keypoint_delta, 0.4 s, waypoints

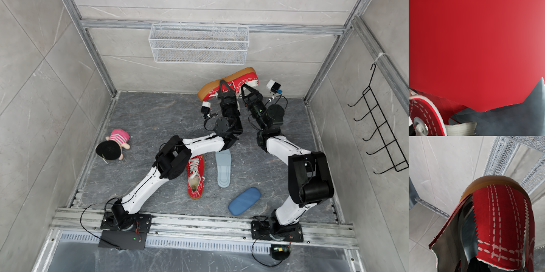R 152 589 630, -47 -30 83, 22 87 44, 3. L 80 616 653, -22 -37 90, -20 -89 -41, 86. Camera 938, 0 83 56, 100 0 0

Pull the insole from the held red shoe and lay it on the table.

R501498496501499501503508504 L500500500507536517491464483
